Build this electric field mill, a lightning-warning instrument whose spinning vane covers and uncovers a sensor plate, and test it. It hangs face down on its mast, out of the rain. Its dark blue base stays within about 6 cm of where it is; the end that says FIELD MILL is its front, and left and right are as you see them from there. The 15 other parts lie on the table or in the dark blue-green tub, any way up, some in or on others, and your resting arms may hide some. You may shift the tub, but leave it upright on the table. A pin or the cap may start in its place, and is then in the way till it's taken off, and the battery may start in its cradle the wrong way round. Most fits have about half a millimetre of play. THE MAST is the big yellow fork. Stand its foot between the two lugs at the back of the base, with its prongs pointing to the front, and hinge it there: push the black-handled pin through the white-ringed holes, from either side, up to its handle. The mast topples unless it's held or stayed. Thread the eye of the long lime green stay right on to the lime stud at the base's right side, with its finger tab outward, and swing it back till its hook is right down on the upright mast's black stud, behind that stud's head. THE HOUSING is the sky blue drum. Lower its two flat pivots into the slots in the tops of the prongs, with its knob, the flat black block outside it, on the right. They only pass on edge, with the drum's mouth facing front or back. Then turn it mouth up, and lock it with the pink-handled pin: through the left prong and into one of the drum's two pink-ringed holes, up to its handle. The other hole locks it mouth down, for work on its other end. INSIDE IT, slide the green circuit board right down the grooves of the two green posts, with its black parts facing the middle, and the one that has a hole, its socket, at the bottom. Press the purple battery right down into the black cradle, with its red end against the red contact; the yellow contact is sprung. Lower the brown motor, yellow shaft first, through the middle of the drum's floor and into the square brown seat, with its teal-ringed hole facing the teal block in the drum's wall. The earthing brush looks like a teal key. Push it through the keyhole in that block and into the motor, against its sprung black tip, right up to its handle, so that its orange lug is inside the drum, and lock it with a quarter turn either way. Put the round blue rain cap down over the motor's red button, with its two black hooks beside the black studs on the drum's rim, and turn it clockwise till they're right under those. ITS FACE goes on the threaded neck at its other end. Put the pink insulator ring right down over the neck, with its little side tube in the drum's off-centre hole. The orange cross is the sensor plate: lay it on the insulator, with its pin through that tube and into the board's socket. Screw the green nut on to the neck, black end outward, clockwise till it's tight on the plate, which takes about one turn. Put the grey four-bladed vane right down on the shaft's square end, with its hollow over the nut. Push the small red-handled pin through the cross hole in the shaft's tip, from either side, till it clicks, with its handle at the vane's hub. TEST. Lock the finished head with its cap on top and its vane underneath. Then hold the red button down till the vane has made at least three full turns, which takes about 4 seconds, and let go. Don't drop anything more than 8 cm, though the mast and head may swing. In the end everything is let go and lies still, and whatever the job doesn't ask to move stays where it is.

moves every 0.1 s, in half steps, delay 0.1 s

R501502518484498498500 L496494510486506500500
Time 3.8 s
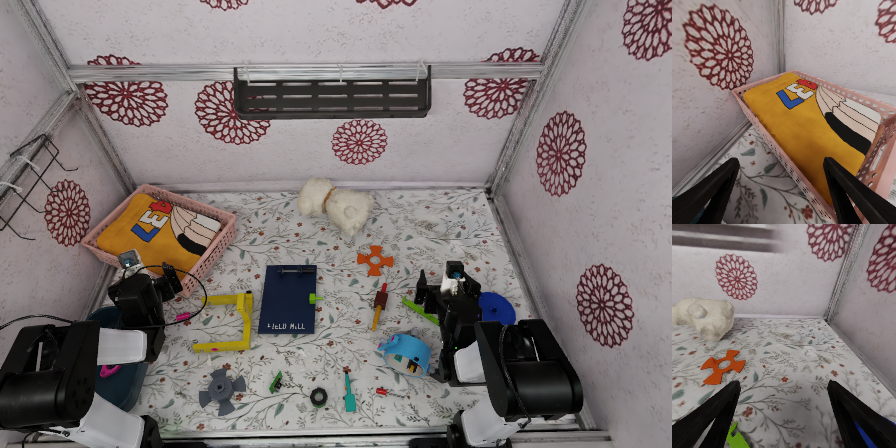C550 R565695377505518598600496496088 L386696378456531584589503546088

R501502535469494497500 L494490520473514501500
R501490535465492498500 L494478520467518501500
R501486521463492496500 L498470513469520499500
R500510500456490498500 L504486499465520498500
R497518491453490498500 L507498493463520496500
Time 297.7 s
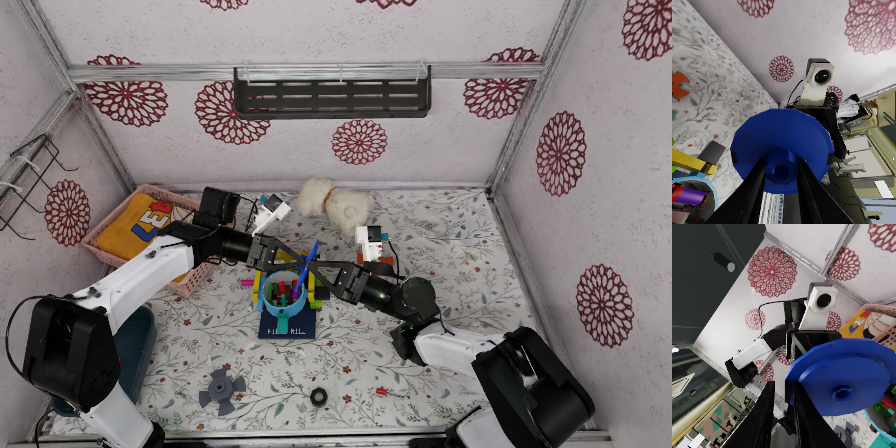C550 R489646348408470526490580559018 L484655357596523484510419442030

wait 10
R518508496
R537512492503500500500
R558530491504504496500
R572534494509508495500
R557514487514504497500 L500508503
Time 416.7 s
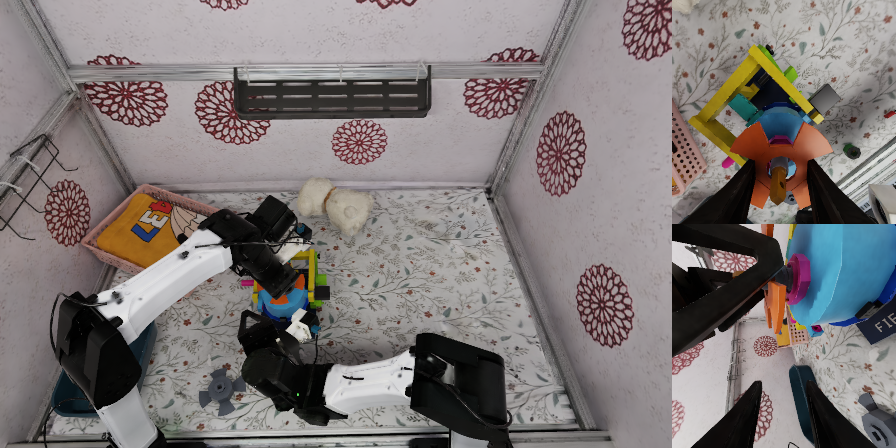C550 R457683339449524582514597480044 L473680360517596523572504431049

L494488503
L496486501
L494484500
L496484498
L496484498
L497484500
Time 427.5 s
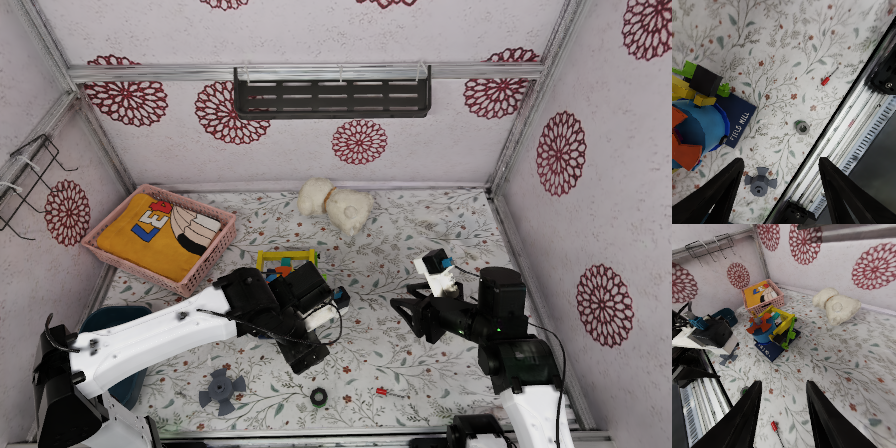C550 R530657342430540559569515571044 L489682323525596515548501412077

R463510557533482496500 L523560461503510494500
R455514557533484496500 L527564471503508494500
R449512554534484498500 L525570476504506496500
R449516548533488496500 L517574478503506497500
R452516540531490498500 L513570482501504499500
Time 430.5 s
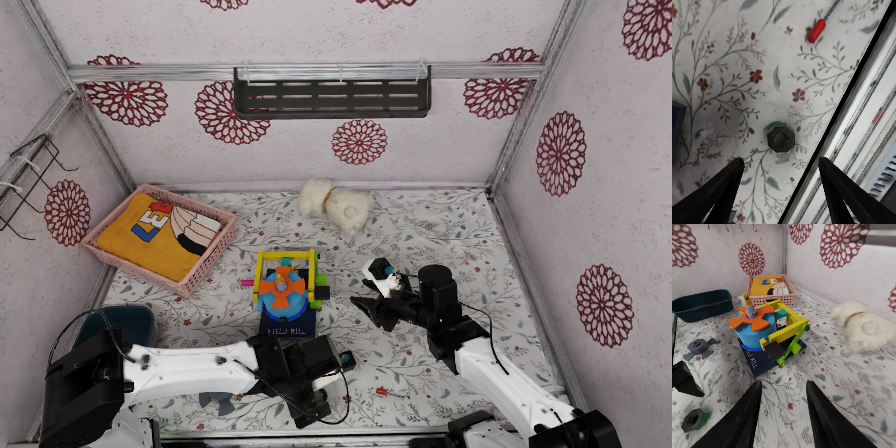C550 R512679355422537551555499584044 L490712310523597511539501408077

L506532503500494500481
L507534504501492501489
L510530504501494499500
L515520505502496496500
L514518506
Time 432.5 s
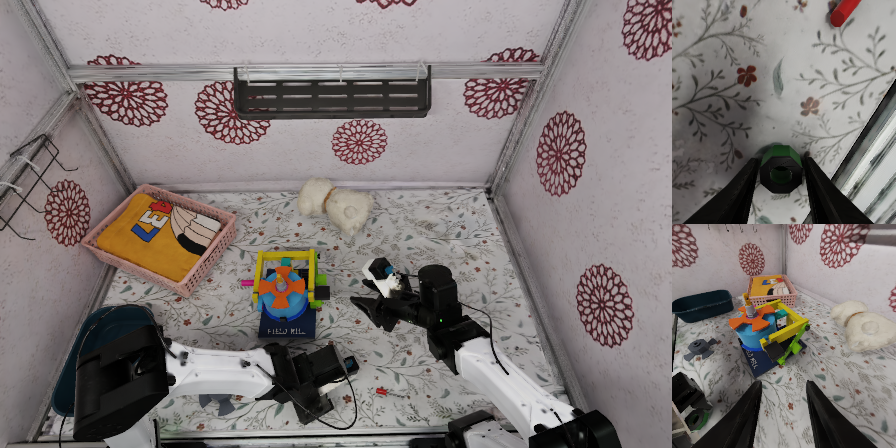C550 R512679355422537551555500584044 L492723311521597512543502410047

L501496501500500500477
L501496501500500500488
L501496501500500500489
L501496501500500500489
L501496501501500499489
L501496501
L501496501
L501496501
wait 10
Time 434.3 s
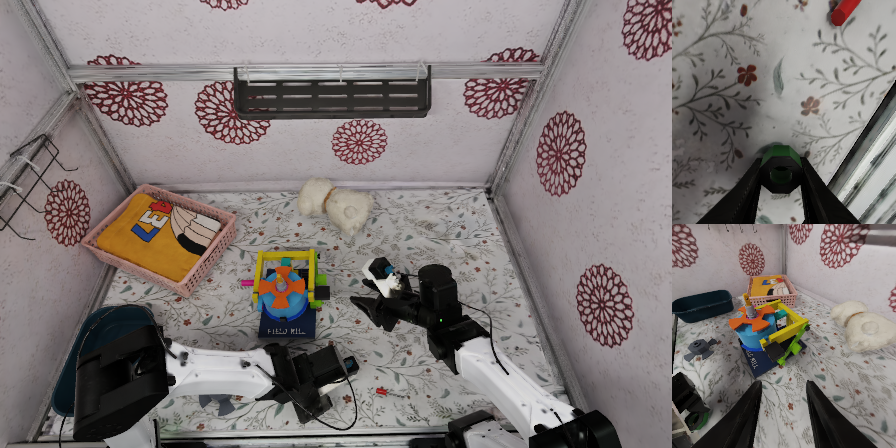C550 R512679355422537551555500584044 L492723312521597512543502410036

L499464499500500500490
L494432500499500501490
L469402497497504503490
L445388492498508504490
L424396504496512510490
L418406521494516514490
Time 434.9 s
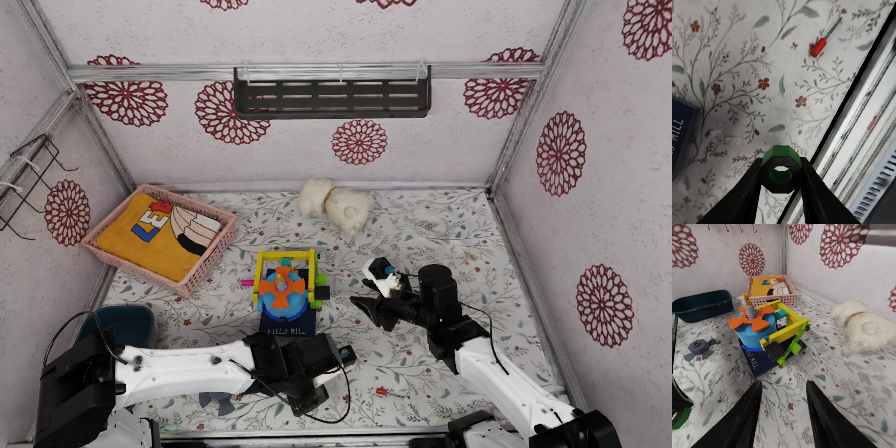C550 R512679355422537551555500584044 L488704312525596515542503409036

L434416547493518515490
L445422555493520515490
L451424561493524513490
L451428561491526511490
L445436558488526511490
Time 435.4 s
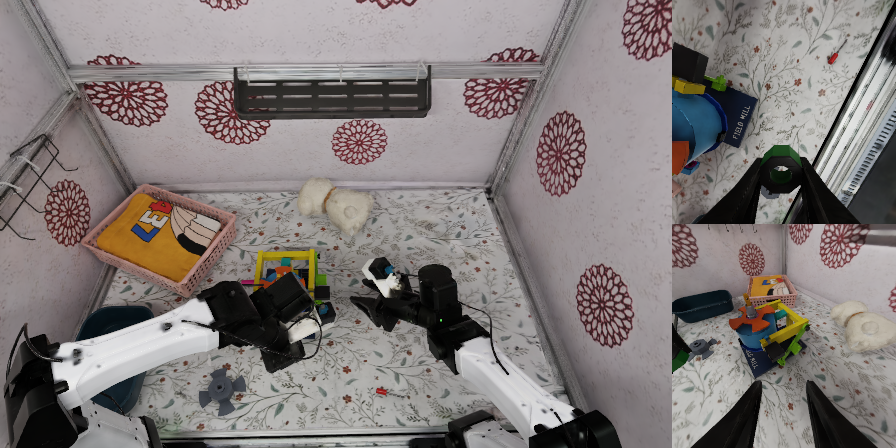C550 R512679355422537551555500584044 L479683328524596516538506408036

L442440555490524510490
L444438557491522505490
L446436563493520504490
L470452564494518503490
L492472563494516500490
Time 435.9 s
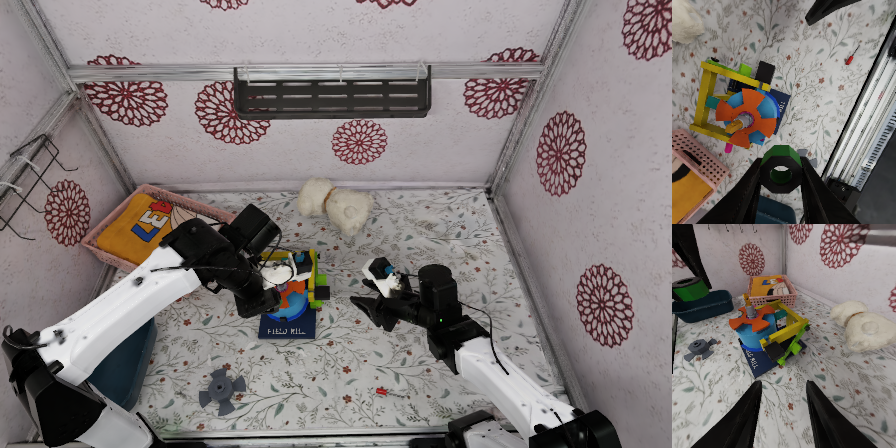C550 R512679355422537551555500584044 L469665345525595519534510406036

L506490555494514500490
L510502540492512500490
L513510537493510498490
L516516534494508497490
L518518536494506497490
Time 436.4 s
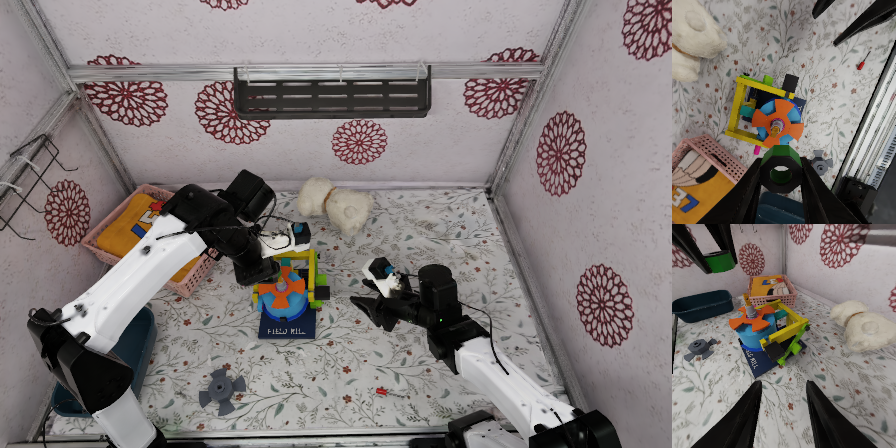C550 R512679355422537551555500584044 L470662355526595519529511405036

L519518534496506496490
L516516529496504496490
L511522514494504497490
L510524507494504497490
L507530504492504497490
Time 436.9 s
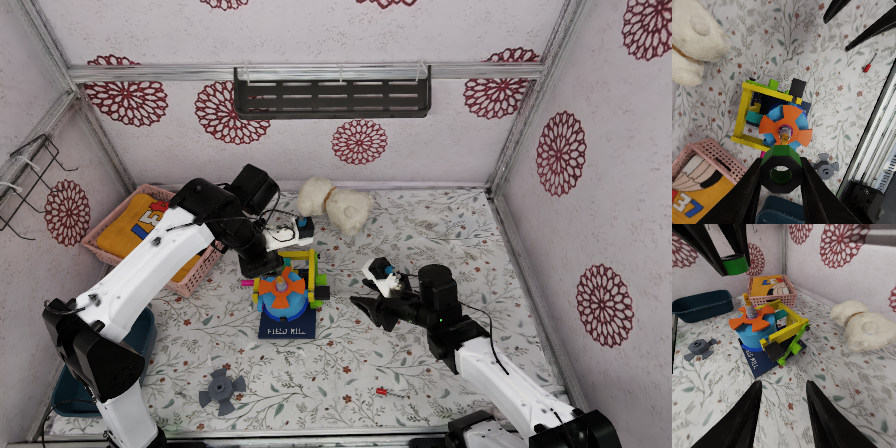C550 R512679355422537551555500584044 L471663359526595520529512405036

L504536502490504498490
L503536497490504498490
L504532499492504500490
L506524500493504498490
L504514502496504496490
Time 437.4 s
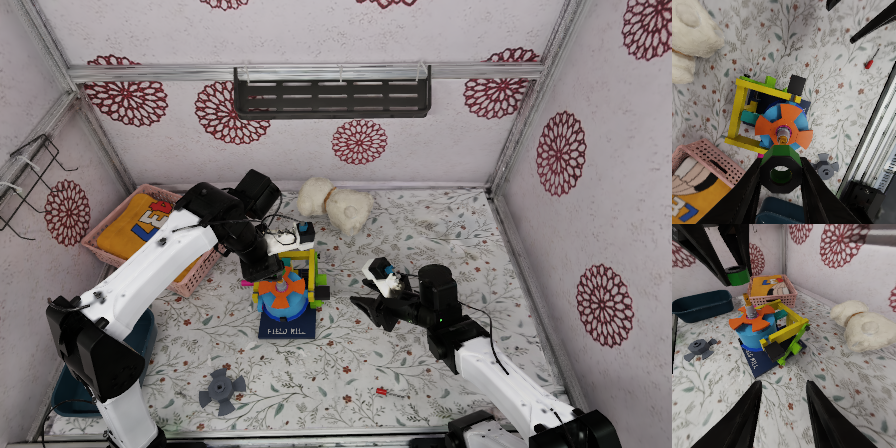C550 R512679355422537551555500584044 L471667358525595517529510405036

L504514502494504497490
L506514500494504497490
L506512500494504497490
L506512500494502497490
L503512500494502497490
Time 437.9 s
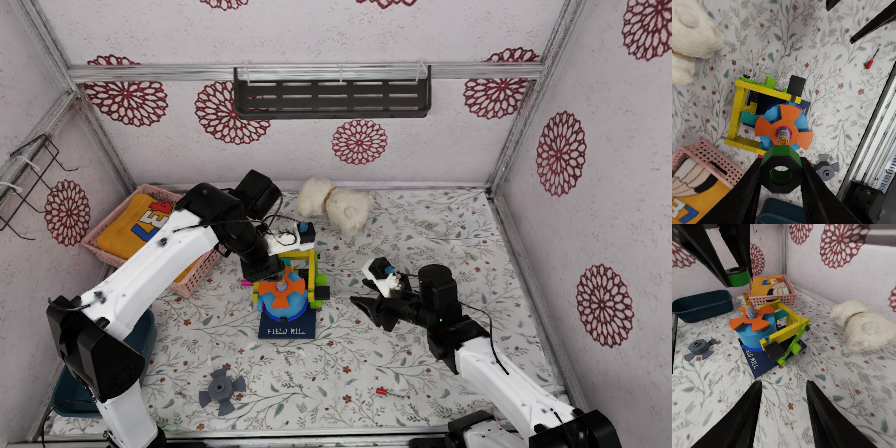C550 R512679355422537551555500584044 L471667358525595517528509404036

L503512500
L503512500
L503508500
L501508501
L501506501
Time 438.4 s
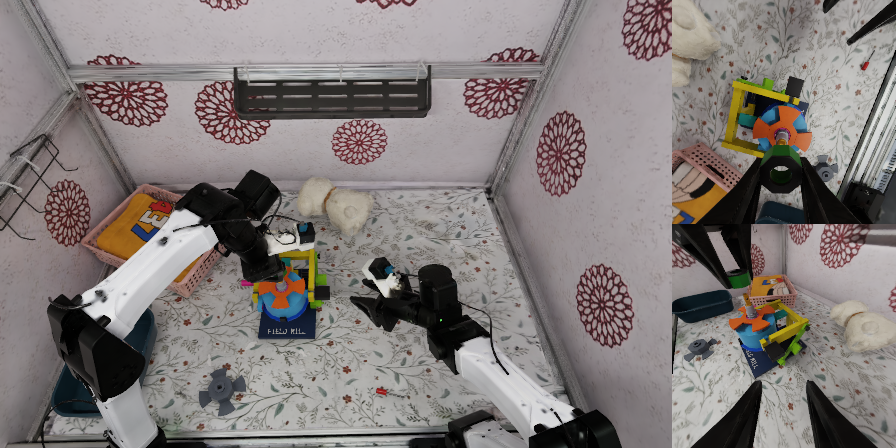C550 R512679355422537551555500584044 L471668358527595515527507404036

hold
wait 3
L500504500
L500508500
L501514501
L501514504
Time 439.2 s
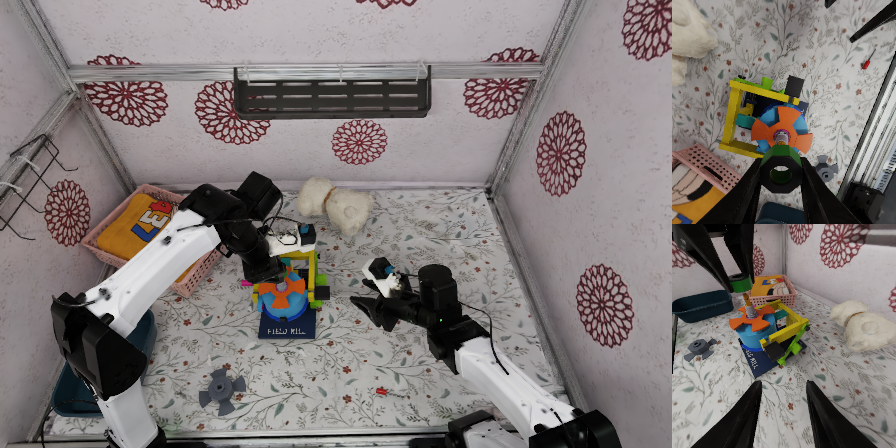C550 R512679355422537551555500584044 L471670358526596514527506404036

L501514504
L501512504
L500512506
L501508504
L500508506
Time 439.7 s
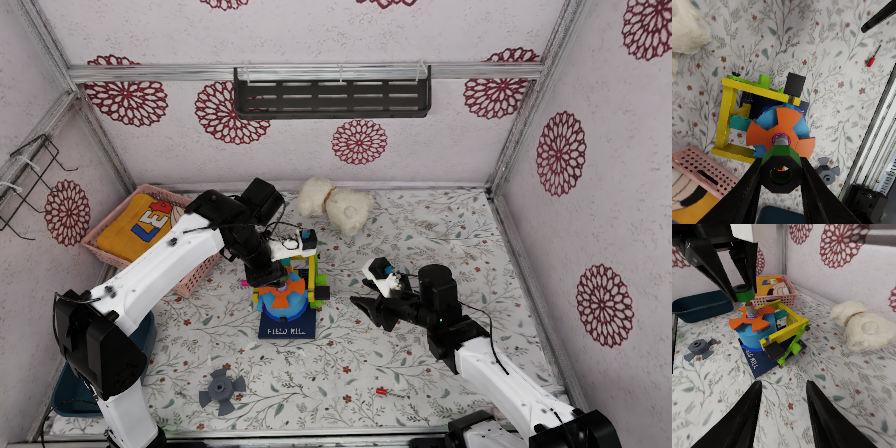C550 R512679355422537551555500584044 L472674359526596513527506404036

L498504504
L499504501
L499502501
L497502500
L499494501506500497490
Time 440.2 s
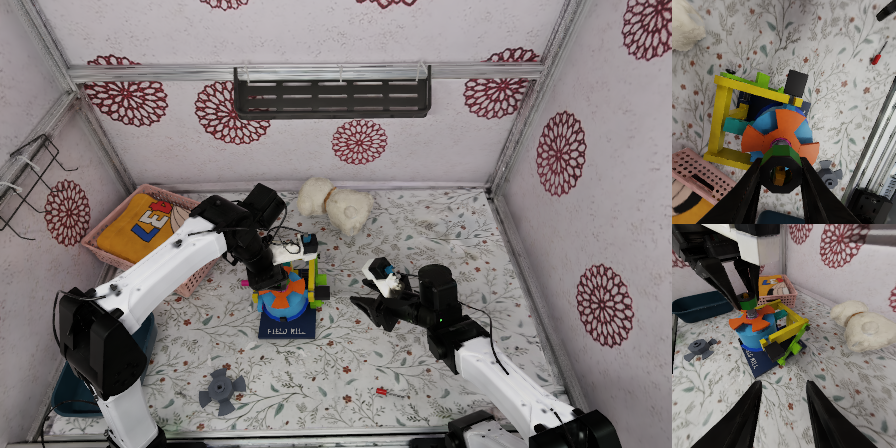C550 R512679355422537551555500584044 L472678359525596512527505404036

L499486501507500496490
L497484500507500496490
L497482500506500497490
L497478500506500497490
L497476500506500497490
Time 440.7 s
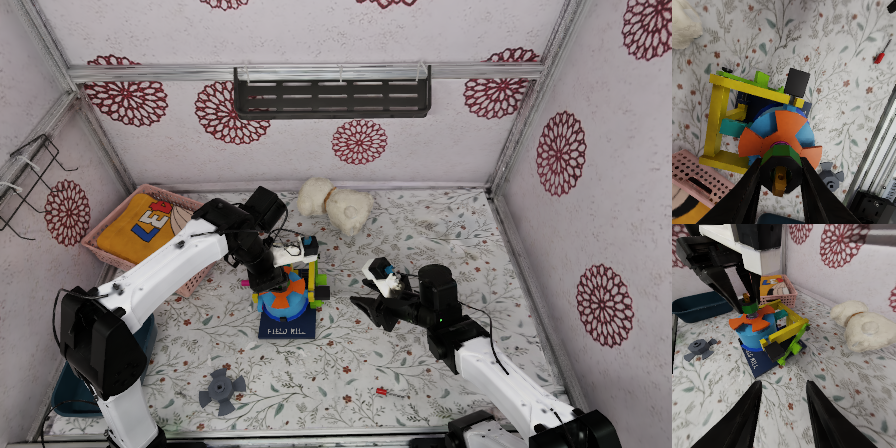C550 R512679355422537551555500584044 L472679359525596512527505404036

L497478500506500497490
L497480500506500497490
L499486499
L500496500
hold
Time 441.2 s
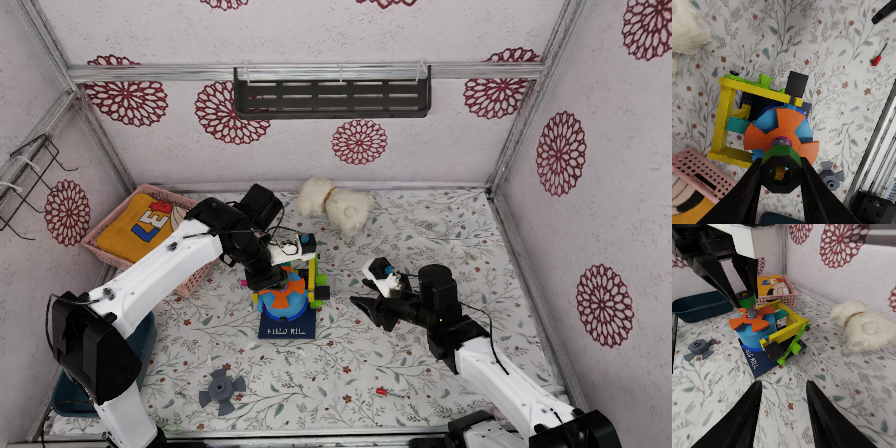C550 R512679355422537551555500584044 L471676359527595515527507404036

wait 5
L500508503
L500514503
L500518503
L500520503
L499522501
L499522501
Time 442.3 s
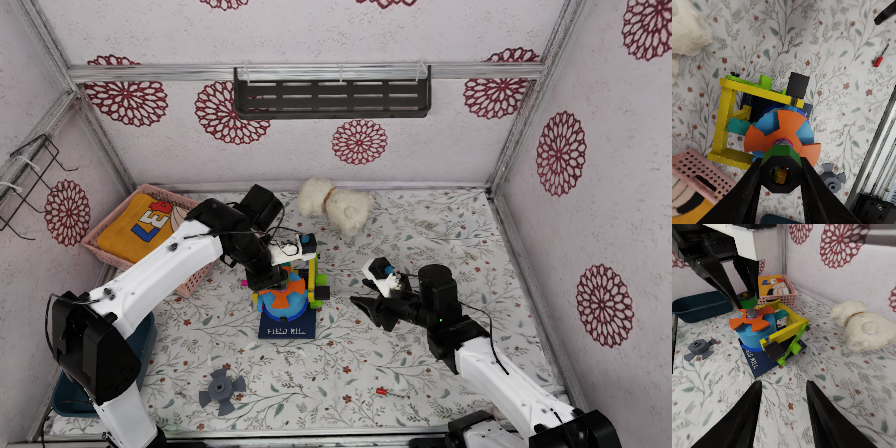C550 R512679355422537551555500584044 L472677359527595516527508404036

L497522500
L497522500
L497522500
L497522500
L497520500
